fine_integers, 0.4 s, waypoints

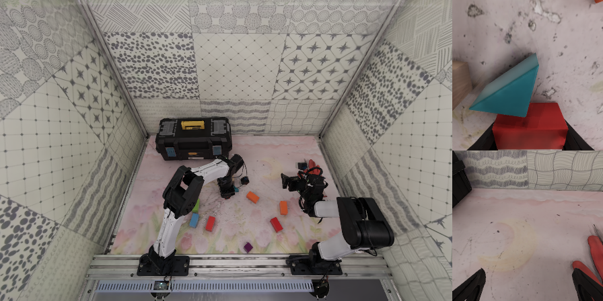R 382 -278 95, 90 17 -39, 16 -98 -6, 93. L 321 56 25, 0 1 -100, -97 -24 0, 59. Camera -117 61 903, 63 -1 -78, -1 -100 1
38188,-27821,9502,-25040,-1585,-16498,9320,32100,5609,2461,-24707,19365,89,5950

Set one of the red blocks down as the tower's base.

38191,-27820,9509,-25037,-1586,-16501,9320,30536,4699,8745,-25516,18325,186,4928
